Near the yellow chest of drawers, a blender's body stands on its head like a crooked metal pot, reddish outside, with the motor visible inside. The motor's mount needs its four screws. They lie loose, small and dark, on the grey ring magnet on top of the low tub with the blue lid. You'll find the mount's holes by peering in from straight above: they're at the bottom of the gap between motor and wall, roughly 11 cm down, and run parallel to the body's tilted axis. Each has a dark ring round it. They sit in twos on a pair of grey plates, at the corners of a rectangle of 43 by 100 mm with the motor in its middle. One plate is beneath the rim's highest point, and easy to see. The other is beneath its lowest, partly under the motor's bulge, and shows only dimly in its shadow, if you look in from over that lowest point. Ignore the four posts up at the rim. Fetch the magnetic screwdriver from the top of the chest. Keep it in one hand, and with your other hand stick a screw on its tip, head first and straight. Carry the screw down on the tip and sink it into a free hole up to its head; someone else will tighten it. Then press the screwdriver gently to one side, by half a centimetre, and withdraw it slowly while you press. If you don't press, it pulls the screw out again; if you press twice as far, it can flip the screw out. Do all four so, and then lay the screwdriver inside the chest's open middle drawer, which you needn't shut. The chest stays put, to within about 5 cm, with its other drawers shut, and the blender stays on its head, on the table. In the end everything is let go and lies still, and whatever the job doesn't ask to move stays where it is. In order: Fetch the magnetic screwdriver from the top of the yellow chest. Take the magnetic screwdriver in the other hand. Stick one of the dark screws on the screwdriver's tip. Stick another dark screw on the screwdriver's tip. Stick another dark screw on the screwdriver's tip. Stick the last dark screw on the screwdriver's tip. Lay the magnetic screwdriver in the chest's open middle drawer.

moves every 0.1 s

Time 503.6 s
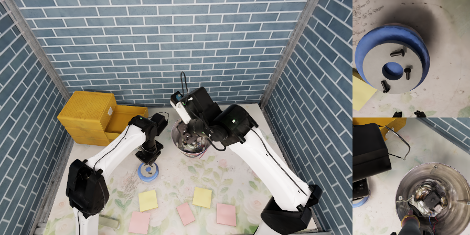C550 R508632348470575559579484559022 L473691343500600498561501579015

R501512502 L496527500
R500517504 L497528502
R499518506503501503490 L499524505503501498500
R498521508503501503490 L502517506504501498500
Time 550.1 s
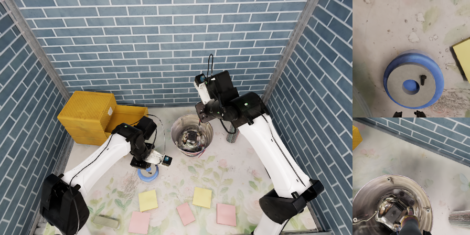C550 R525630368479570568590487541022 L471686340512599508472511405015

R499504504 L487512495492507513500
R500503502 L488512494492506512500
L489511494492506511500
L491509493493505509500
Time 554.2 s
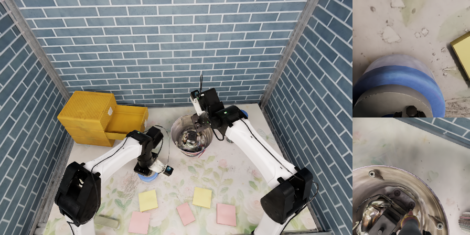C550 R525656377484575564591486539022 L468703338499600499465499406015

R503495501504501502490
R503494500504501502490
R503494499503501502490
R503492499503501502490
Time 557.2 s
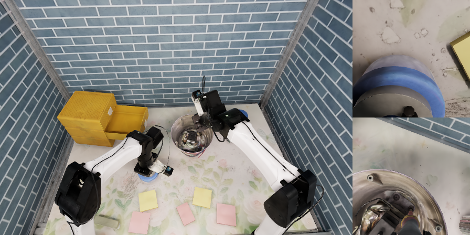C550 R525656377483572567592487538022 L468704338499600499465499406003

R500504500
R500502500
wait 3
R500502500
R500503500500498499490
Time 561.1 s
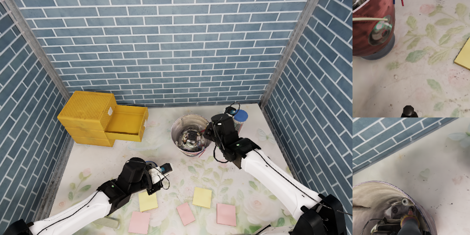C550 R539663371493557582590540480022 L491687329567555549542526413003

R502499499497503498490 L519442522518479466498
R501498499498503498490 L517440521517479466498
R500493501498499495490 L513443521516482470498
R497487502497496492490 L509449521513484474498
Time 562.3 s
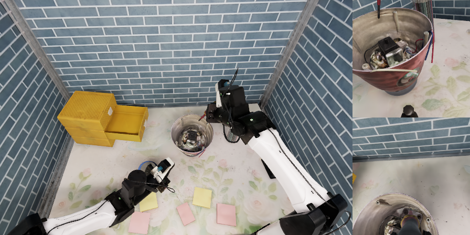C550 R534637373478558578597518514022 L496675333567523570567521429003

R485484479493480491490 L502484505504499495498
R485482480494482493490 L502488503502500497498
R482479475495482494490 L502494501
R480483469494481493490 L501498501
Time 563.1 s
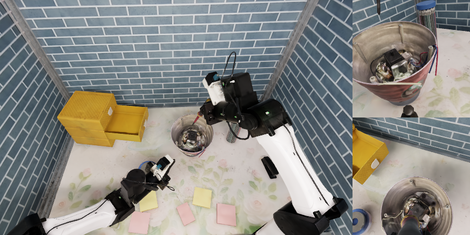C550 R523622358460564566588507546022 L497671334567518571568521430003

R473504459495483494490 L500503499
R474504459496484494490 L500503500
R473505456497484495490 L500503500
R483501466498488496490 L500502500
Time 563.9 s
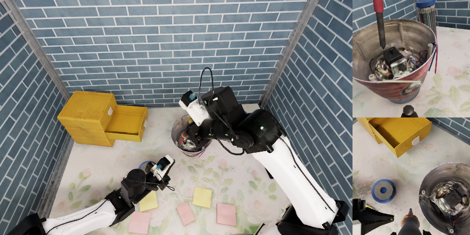C550 R509624338449569551572503569022 L497672334567520571568521430003

R490502476499493497490
R495502483499496498490
R496502484499496498490
R498501486499497498490
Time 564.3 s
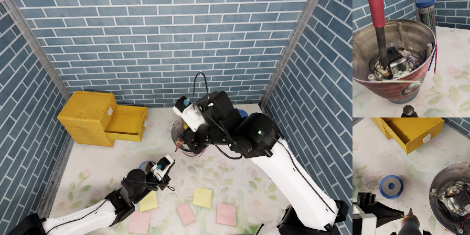C550 R505625334447570548568502573022 L497672334568520571568521430003

R498500485499497498490
R498500485499497498490
R498499486500497498490
R498499487500497498490
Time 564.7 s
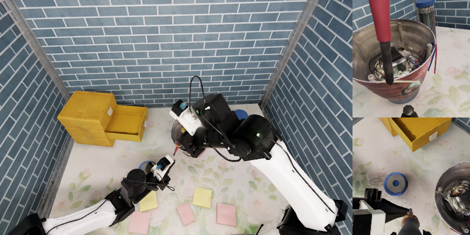C550 R504626331446571545566502575022 L497672334568520571568521430003

R499498487500497498490
R501498490
R503498492
R503497494
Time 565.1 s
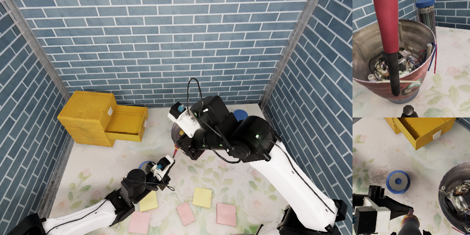C550 R503626330446572544564502577022 L497672334568520571568521430003

R503497495
R503496495
R503497495
R503496495
R502496496
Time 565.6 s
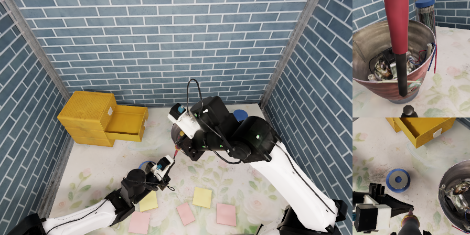C550 R503626329447573544564501577022 L497672334568520571568521430003

R502496497
R501497499
hold
hold
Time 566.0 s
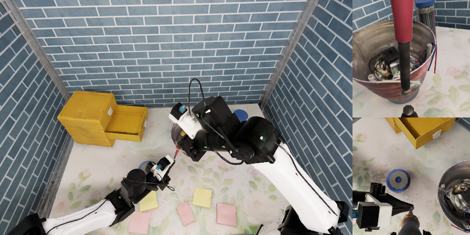C550 R504625328446572544564501577022 L497672334568520571568521430003

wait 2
L500498499
L500497499
L499493498
L499489498
L499485498
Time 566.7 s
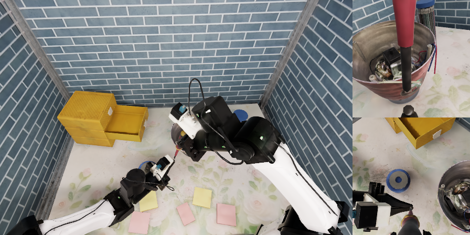C550 R504625328446572544564501577022 L497670334568519571568521430003

L500485498
L500488498
L501491497
L501491498
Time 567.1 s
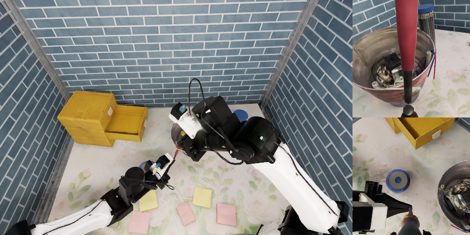C550 R504625328446572544564501577022 L497667333568520571567521429003

L501492499
L501492499
L501492499
L501492499
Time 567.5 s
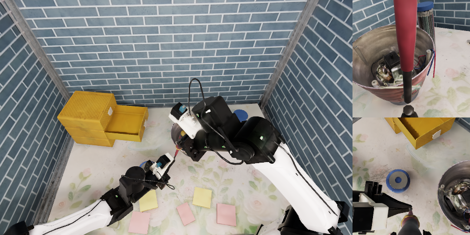C550 R504625328446572544564501577022 L497667333568521570567521429003

L501492499
L501492499
L501492500
L501492500
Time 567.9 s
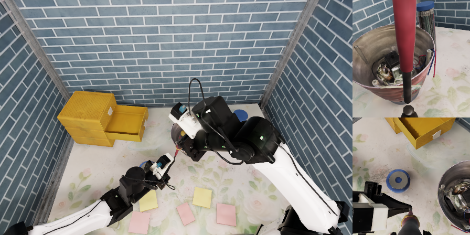C550 R504625328446572544564501577022 L497667333567522571568521430003

L501492500
L501493500
L501493500
L501494500
L501494500
L501494500
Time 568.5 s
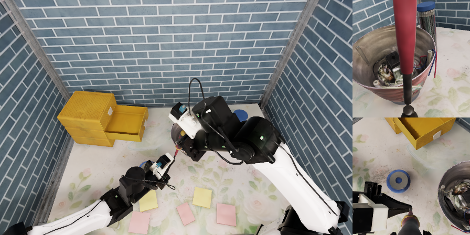C550 R504625328446572544564501577022 L497666333567521571568521430003

L501495500
L501496500
hold
hold
L501499500501500499514
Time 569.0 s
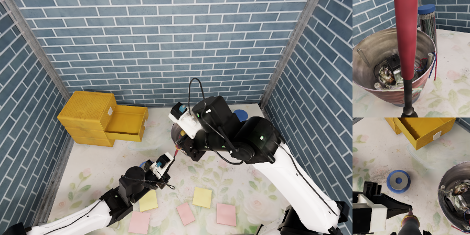C550 R504625328446571544564501577022 L497665333567520572568521430004

L501499500501500499514
L501500500500500500511
L499508500498500503500
R502499499 L498515499496500504500
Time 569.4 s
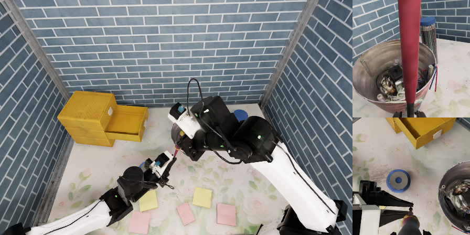C550 R503625329446572544564501577022 L498661333568514572569521431015

R502499499 L498516499496500505500
R502499499 L498516500496499505500
R502499499 L498515500497499504500
R502498500 L495511497498499503500
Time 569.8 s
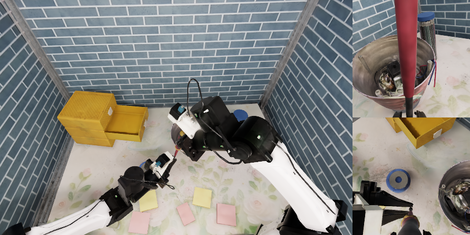C550 R503626328447572544564501577022 L498663333568517571568521430015

R503497502501501500490 L493507495
R504496506502503500490 L485505487
R505496511503504500490 L479500481
R507494519505506500490 L476498477
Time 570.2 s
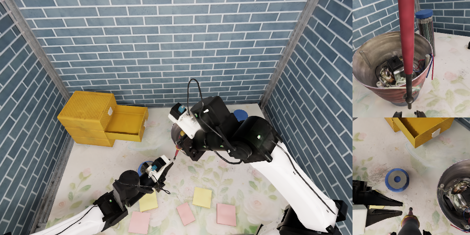C550 R504626329448573545565500576022 L494662329568517571568521430015

R509493526506508499490 L475499477
R509492532508509499490 L480505482498499503500
R508491536509510499490 L484510488497499504500
R508491539509510498490 L491513495497498504500
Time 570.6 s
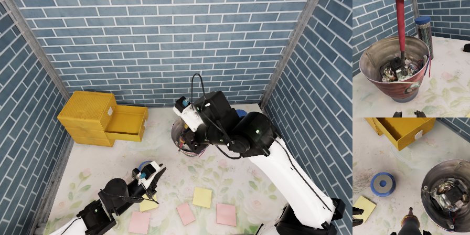C550 R508626337454572552572496570022 L488658322569515571568521429015

R507489540510511498490 L495515498497498504500
R507489541511511499490 L497513500497498503500
R508491540511511498490 L497510501498498502500
R509492541510510499490 L497508501
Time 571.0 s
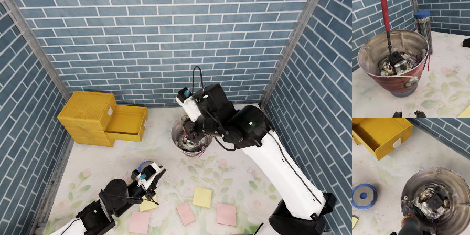C550 R510625347461569561578490561022 L488660322568518571567521429015

R508493542509510499490 L498507501
R508496541507509499490 L498505501
R507499539506509499490 L499502501
R507503536505507500490
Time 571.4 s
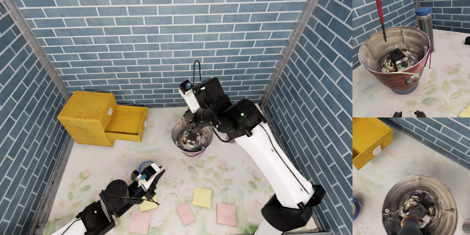C550 R513627358469568566583486554022 L487662322567519571568521430015

R506504531504506501490
R505504527503505501490
R501504520502503500490
R499506518
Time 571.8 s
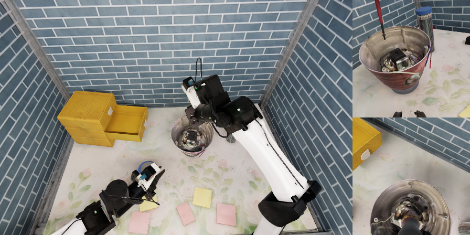C550 R515628363472567568586486550022 L487662322567519572568521430015

R500504517501502500490
R501502517502502501490
R501502516
R500501515502502501490
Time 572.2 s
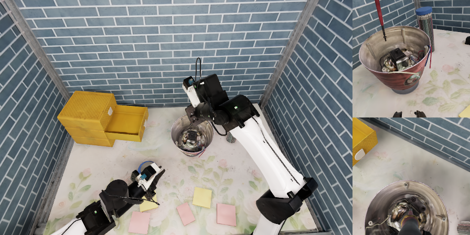C550 R516630367474568568587486548022 L487662322567519572568521430015

R499502514
R499504515
R498502513
R498499511
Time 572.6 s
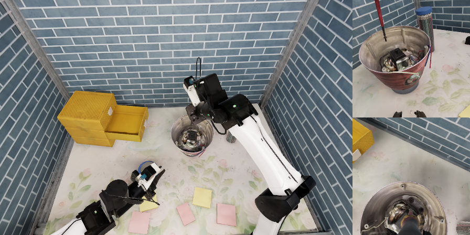C550 R516632369475569568587486547022 L487662322567519572568521430015

R496498508
R496498508
R496498508
R496498508
R497498507
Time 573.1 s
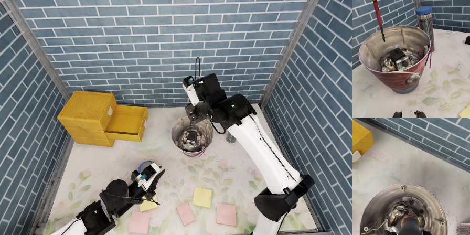C550 R516632370475568568587485547022 L487662322567519572568521430015

R498497504
R500495502
R500496500
R500497499
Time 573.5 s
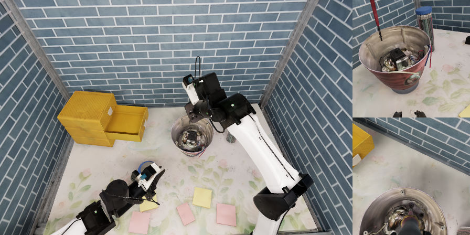C550 R515632371474567569587486547022 L487662322567519572568521430015

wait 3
R500502500499501500490
R500504501
R500510505497501500490
R499516508496501499490
R499525513495502498490
R498530516494503498490
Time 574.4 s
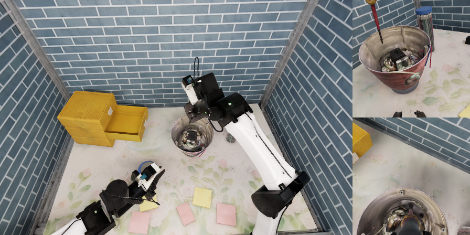C550 R515635373475569568587486546022 L487662322567519572568521430015

R498533516495503498490
R499535516495503498490
R500535513496503499490
R500531511497502500490
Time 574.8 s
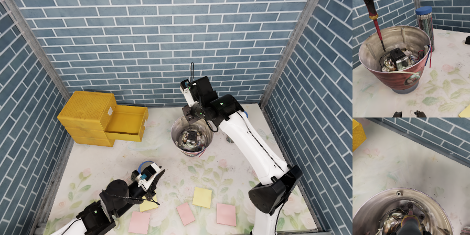C550 R515644377478572566588485546022 L487662322567519572568521430015

R500523507
R500517505
R500512504
R501513502
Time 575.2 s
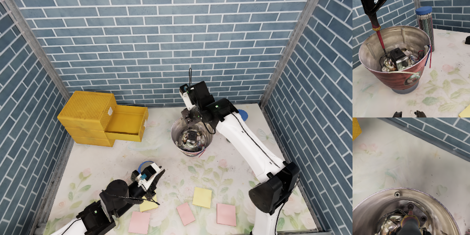C550 R514651379479574564588485546022 L487662322567519572568521430015

R502506501
R502502500
R502501499501502501490
R503504498
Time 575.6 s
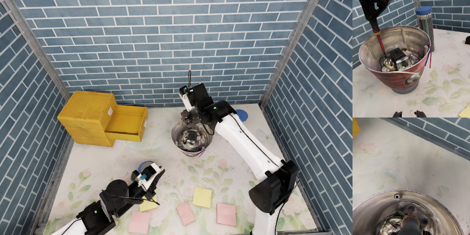C550 R514654380479574564588486546022 L487662322567519572568521430015

R504504497
R504503497
R504501497
R504498497
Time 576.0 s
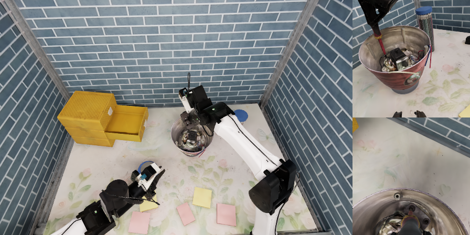C550 R514656380479574564588486546022 L487662322567519572568521430015

R504496497
R505495496
R505495496
R505495496
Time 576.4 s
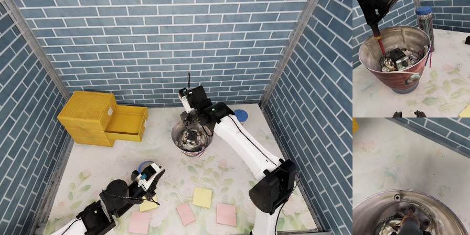C550 R514656381479574564588486546022 L487662322567519572568521430015

R505495495
R505495496
R504496497
R502498499
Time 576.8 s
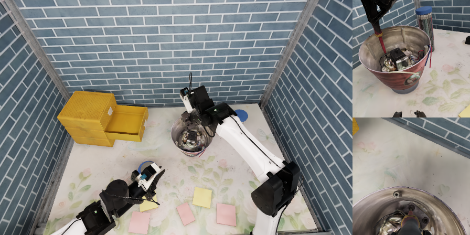C550 R514655380479573565588486545022 L487662322567519572568521430015

hold
R501503501
R500503500
R500503500
R500503500
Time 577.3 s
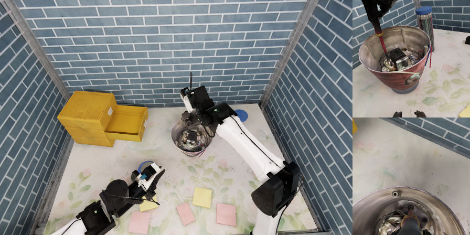C550 R515655380479573565589486544022 L487662322567519572568521430015

R500502500
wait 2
R499503501
R499505501
R499504501
R499503501
